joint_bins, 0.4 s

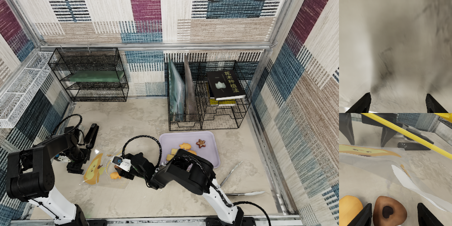R joints 61 127 60 46 -1 -17, 272 179 49, 44 82 -37, 89 -37 26, 58. L joints 12 99 55 -46 -2 -70, 275 368 21, 0 3 -100, 99 -13 -1, 70. Camera -123 -68 909, 63 0 -77, -2 -100 -2

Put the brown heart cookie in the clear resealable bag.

128 126 125 130 129 129 173 128 128 128 128 128 128 193
